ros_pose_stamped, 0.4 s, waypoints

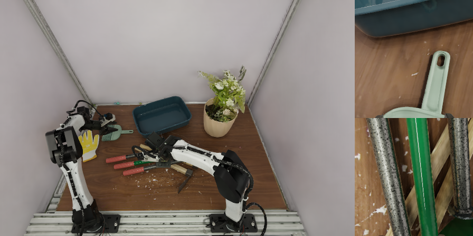R 262 20 104, 29 20 -94, 95 2 30, 38. L 505 324 65, 36 -73 -58, -93 -31 -19, 46. Camera -127 -70 883, 65 1 -76, 0 -100 -1
right_pose: {position: {x: 0.2619, y: 0.0198, z: 0.1043}, orientation: {x: 0.677, y: 0.714, z: 0.173, w: 0.036}}
right_gripper: {position: 0.0384}
left_pose: {position: {x: 0.5053, y: 0.3238, z: 0.0647}, orientation: {x: 0.697, y: -0.554, z: 0.412, w: 0.195}}
left_gripper: {position: 0.0456}

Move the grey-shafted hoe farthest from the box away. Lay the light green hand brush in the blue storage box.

right_pose: {position: {x: 0.2567, y: 0.0223, z: 0.0860}, orientation: {x: 0.650, y: 0.748, z: 0.135, w: 0.024}}
right_gripper: {position: 0.0371}
left_pose: {position: {x: 0.4992, y: 0.3117, z: 0.0604}, orientation: {x: 0.680, y: -0.572, z: 0.384, w: 0.251}}
